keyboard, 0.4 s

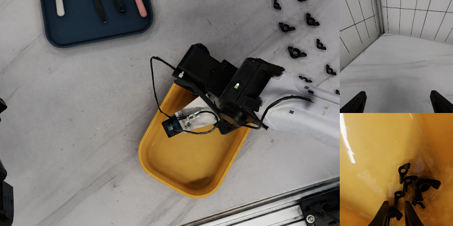R 84 743 130, -6 99 12, -43 -13 89, 25. L -394 673 131, -57 32 76, 79 -3 61, 91. Camera 772, -1 99 15, 100 1 0

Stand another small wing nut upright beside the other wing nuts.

R> f1
